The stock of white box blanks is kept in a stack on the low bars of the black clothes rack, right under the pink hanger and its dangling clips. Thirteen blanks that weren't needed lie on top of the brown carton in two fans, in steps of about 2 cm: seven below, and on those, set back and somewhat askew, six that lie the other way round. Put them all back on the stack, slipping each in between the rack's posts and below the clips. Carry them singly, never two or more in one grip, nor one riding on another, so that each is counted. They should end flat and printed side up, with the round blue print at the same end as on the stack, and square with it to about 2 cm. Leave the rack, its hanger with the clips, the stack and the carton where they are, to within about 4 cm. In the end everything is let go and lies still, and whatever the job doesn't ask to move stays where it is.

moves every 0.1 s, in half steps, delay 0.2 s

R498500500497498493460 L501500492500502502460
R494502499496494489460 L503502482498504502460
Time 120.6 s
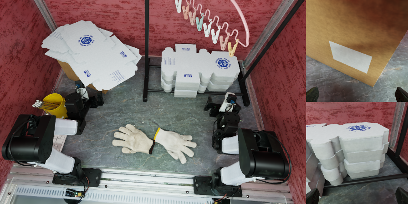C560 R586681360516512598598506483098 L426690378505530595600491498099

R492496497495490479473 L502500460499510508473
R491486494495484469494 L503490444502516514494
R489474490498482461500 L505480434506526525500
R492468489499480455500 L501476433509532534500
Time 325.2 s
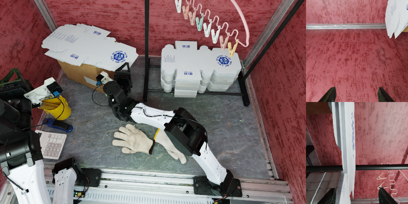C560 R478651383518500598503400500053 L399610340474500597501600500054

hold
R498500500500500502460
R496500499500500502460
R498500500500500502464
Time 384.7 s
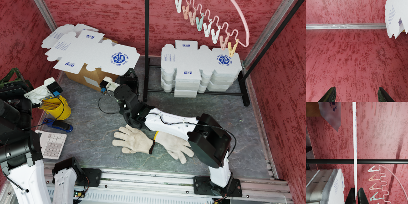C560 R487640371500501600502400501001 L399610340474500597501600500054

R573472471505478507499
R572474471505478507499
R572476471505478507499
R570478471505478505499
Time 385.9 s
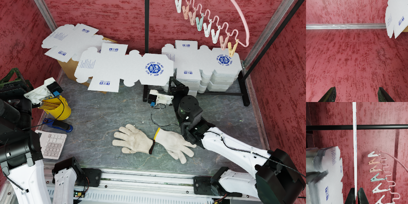C560 R528639359479500598505400501001 L399610340474500597501600500054

R559512473497476495499
R559510475497476495499
R557512475497476495499
R556512479497478495499
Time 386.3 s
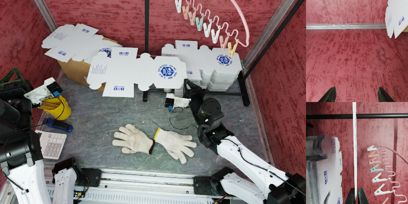C560 R542639357473500596504400501001 L399610340474500597501600500054

R556512479499478496499
R557512485499480496499
R560512489499482496499
R556508491499482496499
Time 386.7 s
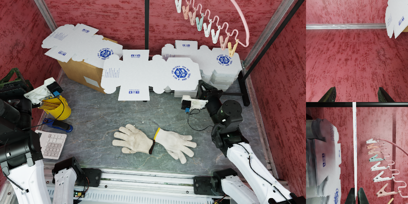C560 R556640356471499596504400501001 L399610340474500597501600500054

R555504497501484496499
R556504503501484496499
R559504511503488496499
R561496514505490495499
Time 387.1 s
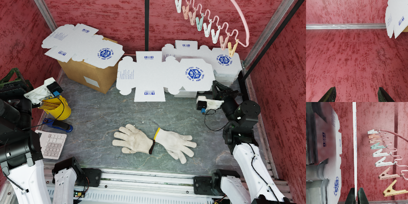C560 R570642357471501596503400502001 L399610340474500597501600500054

R560484520507492495499
R561474526509492493499
R562474532507494493499
R565480535505496495499
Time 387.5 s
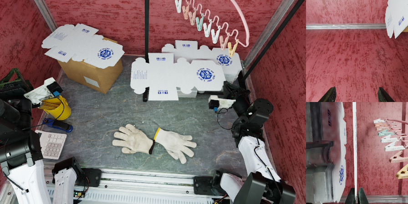C560 R584645361472503596503400504001 L399610340474500597501600500054

R565486539505498495499
R564490541503500496499
R563494547501500496499
R563492551501502496499
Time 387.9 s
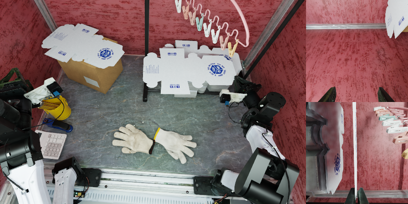C560 R596646367473503596503400504001 L399610340474500597501600500054

R562494555499502496499
R560500558498504498499
R555506563496502497499
R548512566492502499499
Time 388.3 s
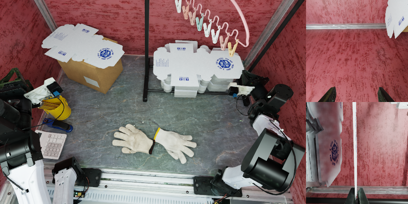C560 R606646376476504597501400504001 L399610340474500597501600500054

R533508546494502499499
R524510542492502499499
R518514539490502500499
R519518548490502500499
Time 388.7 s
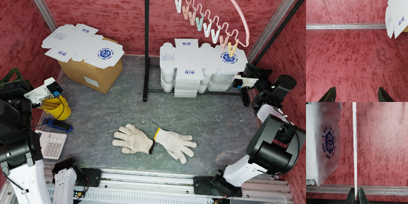C560 R612647385476505597500400505001 L399610340474500597501600500054

R515522543488504502499
R508524536488502502499
R503520531488502500499
R504518527490502500499
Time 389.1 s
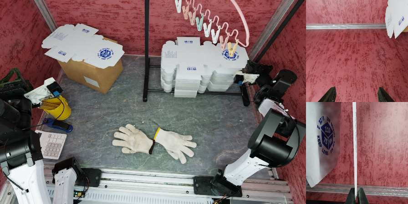C560 R615648391477508597499400508001 L399610340474500597501600500054

R503516519490502500499
R503518519490500500499
R503518519490500500499
R503518521490500500499
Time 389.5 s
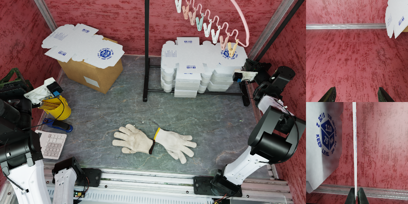C560 R615649394477510597498401510001 L399610340474500597501600500054

R499520518489500502499
R498516512489500502499
R501514508491500503499
R501510506494500501499
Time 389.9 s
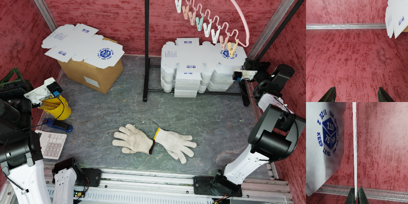C560 R615651396477512597498401512001 L399610340474500597501600500054

R501508506
R501508506
R501508506
R499508506
